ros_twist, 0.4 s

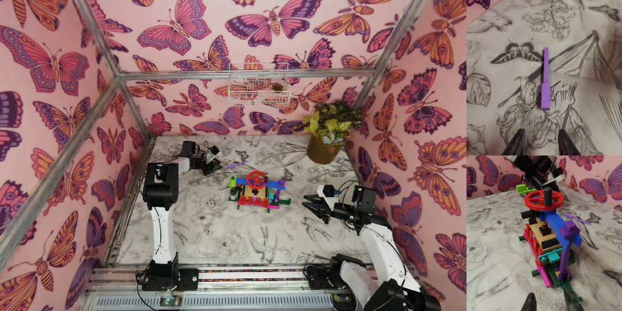R 224 -206 183, 48 83 -28, 87 -50 1, 23. L 499 143 49, 32 -79 -52, -93 -37 -1, 33. Camera -120 61 885, 63 1 -78, -1 -100 -2

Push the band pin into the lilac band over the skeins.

right_twist: {linear: {x: -0.001, y: 0.000, z: -0.002}, angular: {x: 0.00, y: 0.01, z: 0.00}}
right_gripper: {position: 0.023}
left_twist: {linear: {x: 0.000, y: 0.000, z: 0.001}, angular: {x: 0.00, y: -0.01, z: 0.01}}
left_gripper: {position: 0.034}
